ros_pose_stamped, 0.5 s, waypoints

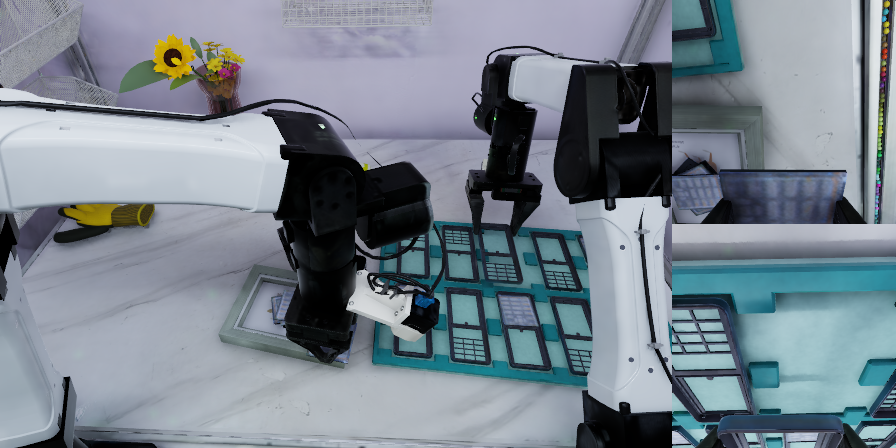R 381 -264 63, -32 2 -95, -10 -100 1, 53. L 131 -4 119, 0 -2 -100, -98 19 0, 51. Camera -148 -32 558, 73 5 -68, 5 -100 -2
right_pose: {position: {x: 0.3810, y: -0.2644, z: 0.0630}, orientation: {x: -0.986, y: 0.049, z: 0.162, w: 0.001}}
right_gripper: {position: 0.0534}
left_pose: {position: {x: 0.1310, y: -0.0041, z: 0.1193}, orientation: {x: 0.637, y: -0.771, z: 0.006, w: 0.005}}
left_gripper: {position: 0.0509}

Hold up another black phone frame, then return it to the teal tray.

right_pose: {position: {x: 0.3383, y: -0.1898, z: 0.0779}, orientation: {x: -0.986, y: 0.078, z: 0.149, w: 0.013}}
right_gripper: {position: 0.0399}
left_pose: {position: {x: 0.1321, y: -0.0042, z: 0.1069}, orientation: {x: 0.613, y: -0.790, z: -0.008, w: -0.001}}
left_gripper: {position: 0.0468}
